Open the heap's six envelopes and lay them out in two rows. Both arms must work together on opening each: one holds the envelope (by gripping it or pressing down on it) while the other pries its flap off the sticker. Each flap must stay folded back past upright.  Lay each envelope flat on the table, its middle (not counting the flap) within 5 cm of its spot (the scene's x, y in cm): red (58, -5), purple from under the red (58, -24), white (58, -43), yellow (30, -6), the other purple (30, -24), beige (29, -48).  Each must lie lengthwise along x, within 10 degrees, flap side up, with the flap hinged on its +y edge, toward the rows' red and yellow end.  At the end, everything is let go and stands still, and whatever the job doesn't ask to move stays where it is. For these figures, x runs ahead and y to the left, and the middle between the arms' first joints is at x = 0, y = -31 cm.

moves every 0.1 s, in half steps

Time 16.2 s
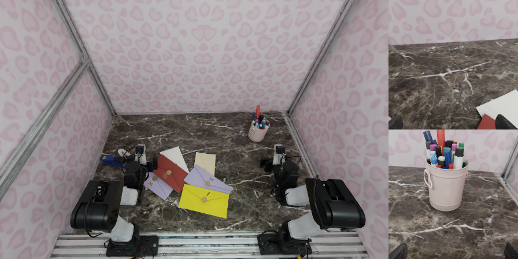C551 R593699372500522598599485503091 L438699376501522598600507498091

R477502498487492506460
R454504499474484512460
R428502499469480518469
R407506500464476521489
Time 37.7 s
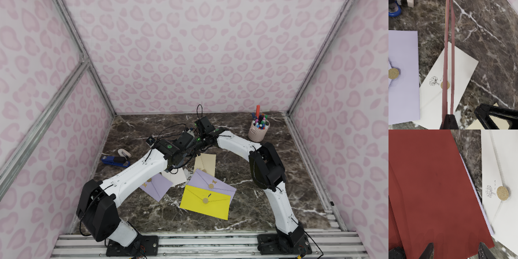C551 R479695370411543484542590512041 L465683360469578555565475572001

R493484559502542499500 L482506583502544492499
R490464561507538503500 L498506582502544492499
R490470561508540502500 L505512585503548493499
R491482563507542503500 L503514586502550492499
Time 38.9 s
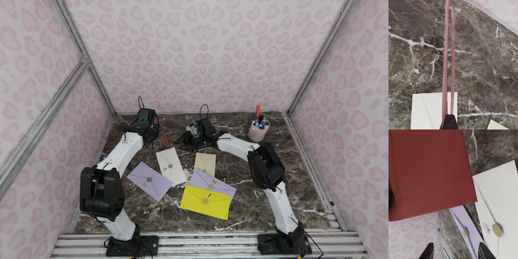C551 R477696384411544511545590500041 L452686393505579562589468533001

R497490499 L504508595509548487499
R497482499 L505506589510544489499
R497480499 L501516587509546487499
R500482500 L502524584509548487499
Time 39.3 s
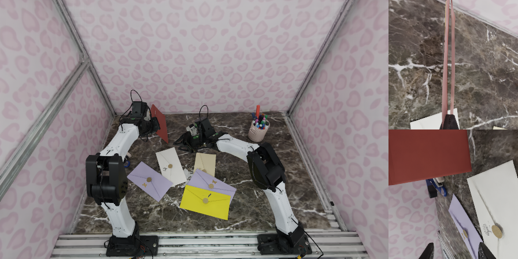C551 R477697384411545512545589499041 L449688408520577561592464515001

R502486499 L500524578509544487499
R502490499 L494548549506534487499
R502496499 L490568521504524483499
L488574510504516483499
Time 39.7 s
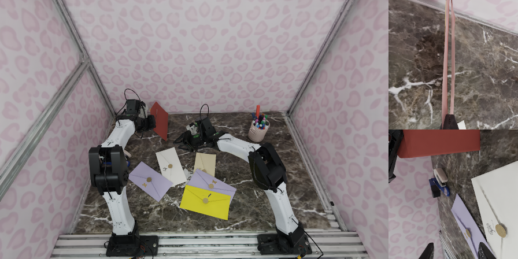C551 R477694384411544513544590500041 L445694414531575559592460503001

R500504500 L474584512503512482499
R500504500 L465586516504510481499
L466576517505508482499
L471580514507508481499
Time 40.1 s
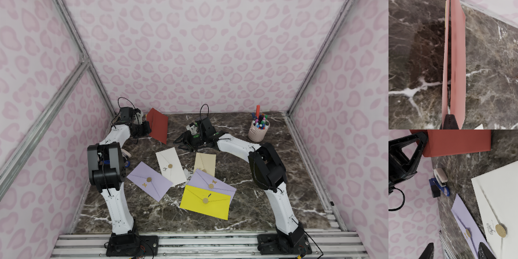C551 R477694384411544513544590500041 L437705414535574558589455503001

L480584513507510481499
L489580512507510481499
L494582509506508480499
L501578509506508480499
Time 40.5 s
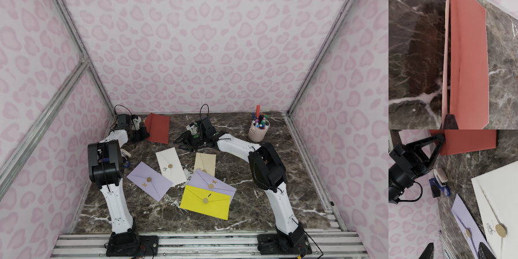C551 R477694384411544513544590500041 L433716415540571558586450503001

L505556508507508481499
L510536508506506487499
L509520506505506490517
L510514505505506490517
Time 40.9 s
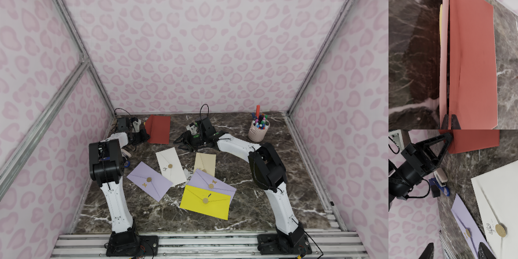C551 R477695384411544513544590500041 L433720415542570558585447501011

L509516503503506491512
L508516502503504491500
L506518501500504493500
L503516498
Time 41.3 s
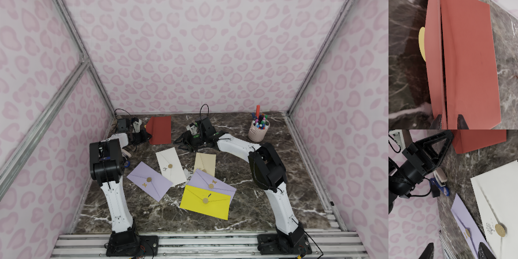C551 R477695383411544513544590500041 L434721416546567558583445499017

L490492488
L478468484
L473454480
L478452481
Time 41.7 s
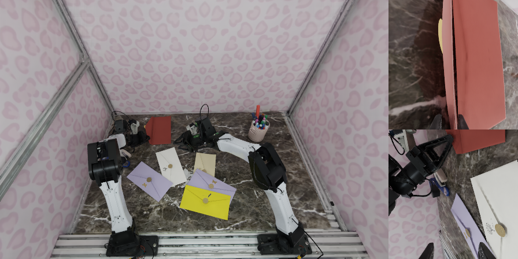C551 R477695383411544513544590500041 L431722414547568557582443501017

L491440487
L500432493507502503500
L501432497507502503500
L499434498507502503500
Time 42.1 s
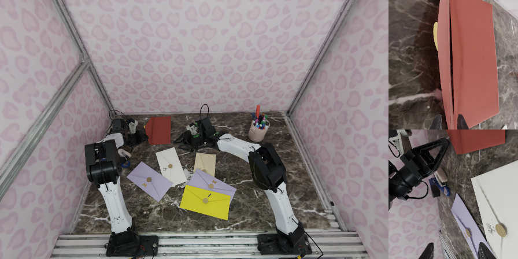C551 R477694384411544513544590500041 L430719413547567557582443500017

L497438499
L496436500505502504500
L494430506508500505500
L494426509509500503500
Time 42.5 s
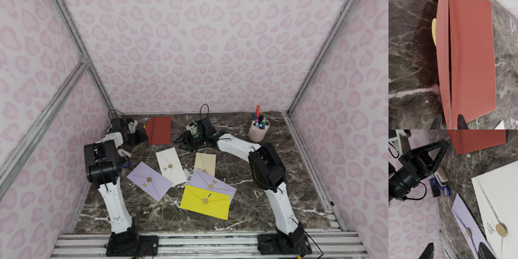C551 R477694384411544513544590500041 L430718412548568555582442501017

L495430508509500503500
L495436508509500503500
L497442507508500505500
L497444507508500505500
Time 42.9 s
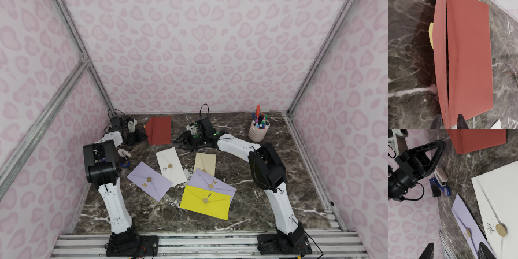C551 R477694384411544513544590500041 L430716412548568555581442501017

L495444508509500503500
L497444509510502505500
L497450509510500505500
L497466507507500503500
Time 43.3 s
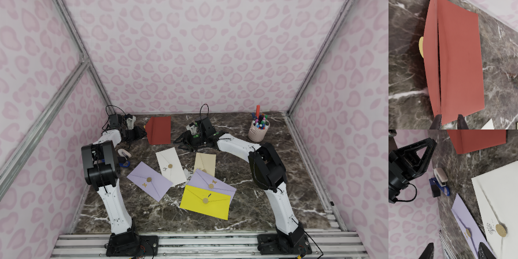C551 R477694384411544513544590500041 L430709413547566558582443498017

L498492501
L499510498
L500514496
L499514498
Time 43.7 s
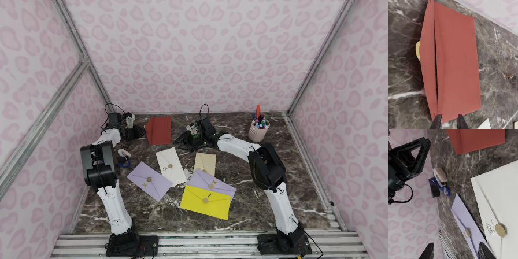C551 R477695384411544513544590500041 L430707413547566559582443498017

L499512498
L499512498
L499512498
L499512498
L499512498
L499512498
L505518471499492513540
L509526444499484524540
L516518418501480531533
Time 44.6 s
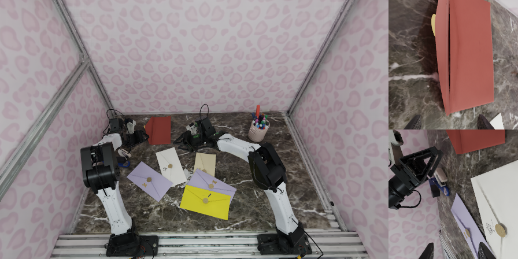C551 R477695384411544513544590500041 L430716405540572556585448505059

L520478428511478531513
L516452444522480531507
L506452472522482524500
L504468466519482521500
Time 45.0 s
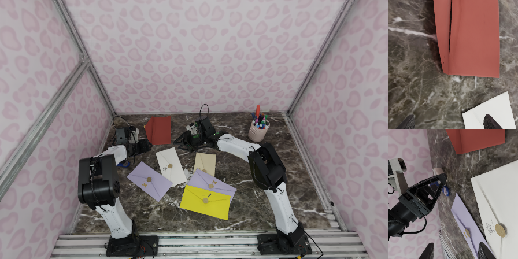C551 R477695384411544513544590500041 L433714393526575561591461509068

L507478455514480522500
L515484431511478524500
L512476452512482518500
R492504488500496500500 L508472457515482519500
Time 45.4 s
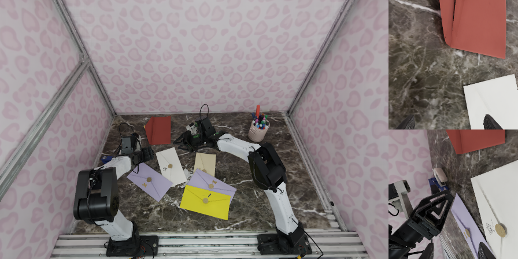C551 R477695384411544513544590500041 L436714382514576563594470514068

R482506476500492500500 L505478452516478521500
R474510467500488500500 L511486429512478523500
R474510467500488500500 L510484449511482517500
R465516456500488500500 L503482453514478517500
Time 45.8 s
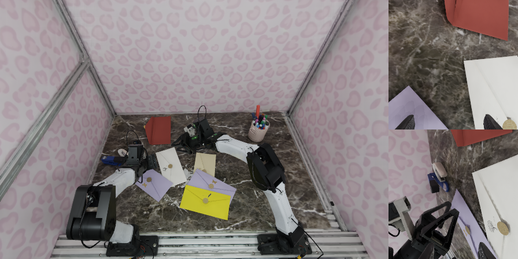C551 R474696380411544509544590502041 L439714372503575566596480519068

R459520448500488500500 L503486446513476520500
R454522439500486500500 L510494422512476523500
R463524450500490500500 L502490444511478517500
R468536450499490498500 L495492444509474518500
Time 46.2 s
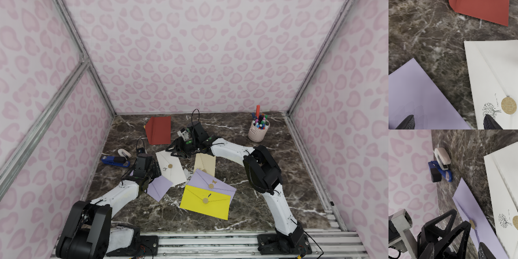C551 R467696373410543504543590506041 L442713362492572569596488524068

R469544451499490498500 L496498434509472521500
R464550445498490497500 L502506411506472525500
R471542452498492497500 L491504430506474520500
R469542448499492498500 L483504433506470520500
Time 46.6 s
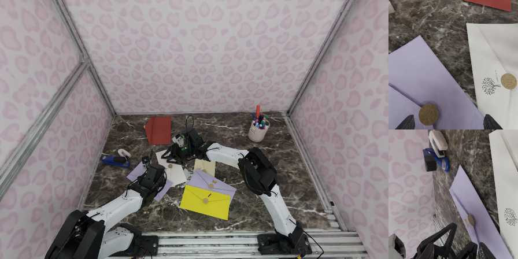C551 R462701366410543498543590508041 L446714351481569569596497529068

R469542451499492498500 L483508425507468522500
R464548447499490498500 L493512407507470526500
R472544456498494497500 L481508426509472521500
R472546456499492498500 L472508427510468522500
